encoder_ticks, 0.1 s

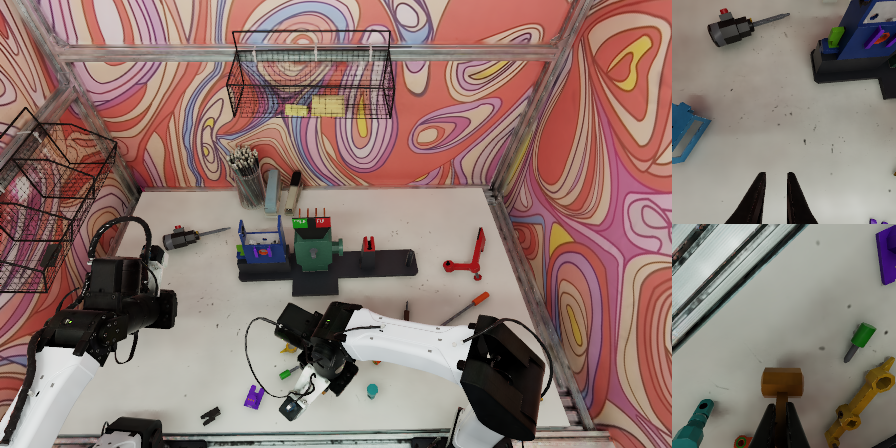R joints 63 93 66 -57 -3 -77, 131 -31 77, 0 11 -99, 64 76 9, 8. L joints -5 52 50 -50 -1 0, 253 285 182, 62 -5 -79, -8 -100 0, 15. Camera -129 -56 880, 64 0 -77, -1 -100 0
2769,3107,2793,1402,2019,1169,8,1991,2634,2613,1484,2038,2046,15

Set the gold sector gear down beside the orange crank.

2825,3124,2811,1373,2218,1106,0,1991,2634,2613,1484,2038,2046,14
